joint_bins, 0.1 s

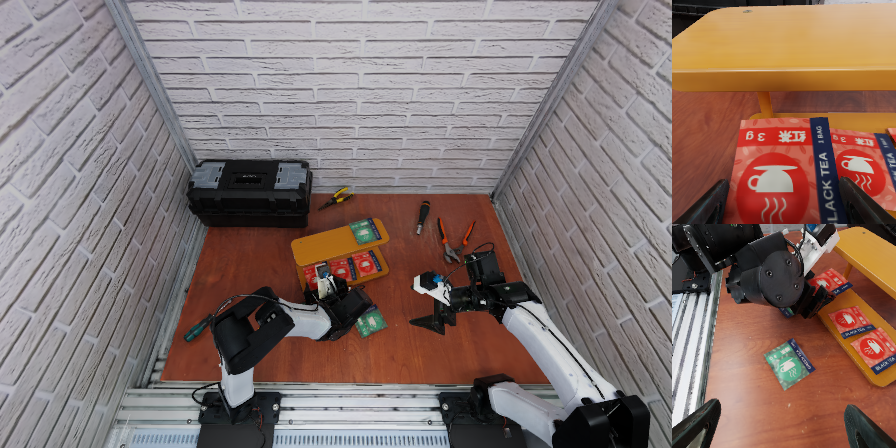R joints 10 62 47 -49 -50 -58, 207 -140 185, 15 80 -58, 98 -19 -1, 89. L joints -54 105 46 3 -63 -52, 325 109 71, 87 32 -38, 34 -94 -2, 77. Camera -115 62 931, 61 0 -79, 0 -100 0

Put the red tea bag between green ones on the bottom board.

128 128 128 128 128 128 255 130 131 129 131 128 130 207
